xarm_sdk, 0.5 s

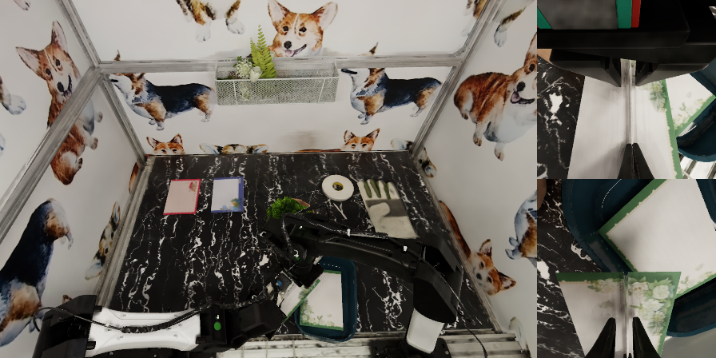R 172 -17 114, -3 0 -100, -73 -69 2, 17. L 117 37 106, 53 -55 -65, -72 -69 0, 2. Camera -121 66 894, 64 -1 -77, -2 -100 -1
right.set_servo_cartesian([171.5, -16.8, 114.4, 178.8, 1.4, -46.6])
right.set_gripper_position(153)
left.set_servo_cartesian([117.0, 36.6, 105.6, 179.7, -49.5, -45.8])
left.set_gripper_position(21)

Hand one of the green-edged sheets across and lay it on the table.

right.set_servo_cartesian([180.2, -51.7, 143.1, 179.5, 0.0, -36.6])
right.set_gripper_position(492)
left.set_servo_cartesian([126.4, 56.0, 103.0, 180.7, -48.8, -43.3])
left.set_gripper_position(0)
